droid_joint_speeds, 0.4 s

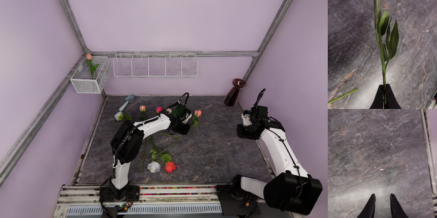R joints -12 66 58 -58 0 -3, 260 -362 173, 40 -8 -91, -18 -98 1, 24. L joints -45 111 84 -32 15 -16, 314 -67 116, 16 -54 -83, -58 -73 36, 4. Camera -154 86 866, 66 -2 -75, -1 -100 1

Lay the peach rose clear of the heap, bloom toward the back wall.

[0.00, 0.00, 0.00, 0.00, 0.00, 0.00, 0.74, -0.25, 0.37, 0.50, 0.01, -0.48, -0.83, 1.00]
